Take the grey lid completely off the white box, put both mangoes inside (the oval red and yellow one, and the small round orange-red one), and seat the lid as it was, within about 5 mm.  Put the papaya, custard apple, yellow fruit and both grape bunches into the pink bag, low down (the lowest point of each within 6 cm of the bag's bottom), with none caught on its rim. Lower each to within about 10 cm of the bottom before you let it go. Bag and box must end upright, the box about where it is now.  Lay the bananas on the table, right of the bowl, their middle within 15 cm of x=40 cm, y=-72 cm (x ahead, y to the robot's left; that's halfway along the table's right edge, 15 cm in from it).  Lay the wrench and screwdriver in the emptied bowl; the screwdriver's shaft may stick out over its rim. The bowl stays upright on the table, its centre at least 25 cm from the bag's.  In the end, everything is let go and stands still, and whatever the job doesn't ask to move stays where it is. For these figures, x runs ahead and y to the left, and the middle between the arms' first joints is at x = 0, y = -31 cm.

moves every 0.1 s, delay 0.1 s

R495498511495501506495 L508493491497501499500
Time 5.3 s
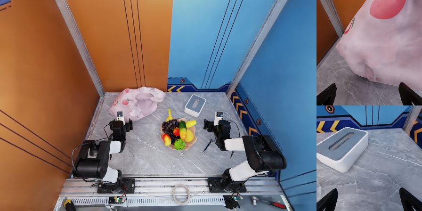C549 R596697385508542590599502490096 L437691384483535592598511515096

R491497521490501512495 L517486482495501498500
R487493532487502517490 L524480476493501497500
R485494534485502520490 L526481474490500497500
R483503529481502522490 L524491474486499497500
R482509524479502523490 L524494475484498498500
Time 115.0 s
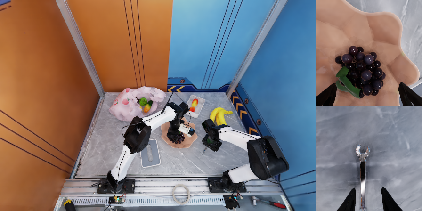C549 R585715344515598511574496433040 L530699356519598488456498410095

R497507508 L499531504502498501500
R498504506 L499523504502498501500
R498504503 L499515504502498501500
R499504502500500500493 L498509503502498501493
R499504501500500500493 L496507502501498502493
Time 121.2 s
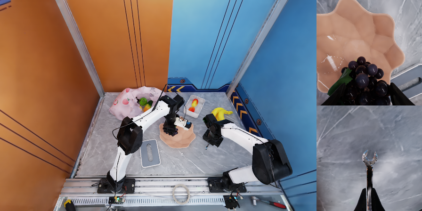C549 R583704347514598513575499433008 L521685360521598494466501406067

R462482511 L463472527507480497490
R465484508499503499493 L462474525507480497490
R467486506499504498493 L462478525506479498490
R467488506498504497493 L460481525506479499490
R467489506499503497493 L461481526506479499490
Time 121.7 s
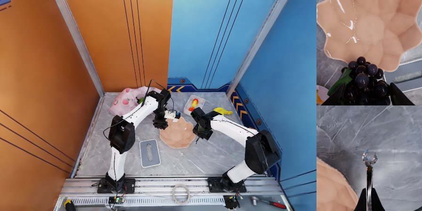C549 R568698354511598516576502435008 L508682369522598501488504401067

R467492508499503497493 L460481525506479499490
R468494507499503496493 L460480525506480499490
R467498508499503496493 L460481525506480499490
R467501508499503496493 L460481525506479500490
R468507508499503496493 L461482525507479500490
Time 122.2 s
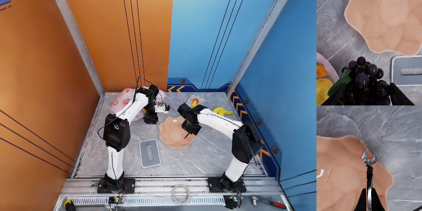C549 R550694361511598515576502435008 L491682380519598507515504401067

R468511509500503496493 L461482526507479500490
R474521507500503496493 L461483527507479500490
R479529505500502496493 L460484528507479500490
R487536503500502497493 L461486530507479500490
R489539504502502498493 L462488531507479500490
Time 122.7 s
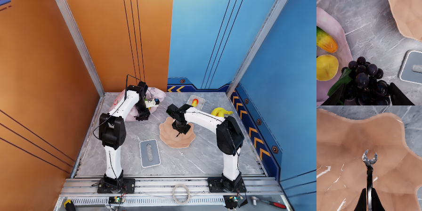C549 R538701364513598512575499434008 L476681388515598513538507408067

R493535503503501499493 L462493532506479501490
R497534500502501498493 L461497532505479501490
R500524498501500497493 L461499532505479501490
R500515498501500497493 L460498531505479501490
R502509497501500497517 L460497531505479502490
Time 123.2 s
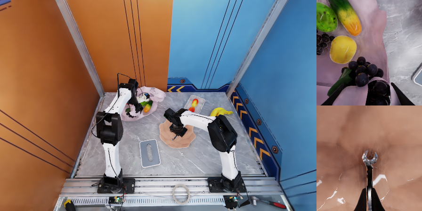C549 R535711366512598513574499433008 L463683397511598518557509419067

R503507496501500497517 L460497532505479502490
R504507495501500497514 L460500531505479502490
R504507494500500496500 L460503528505479502490
R504505494500500497500 L463509525504482502490
R502502497 L466511525505484502490
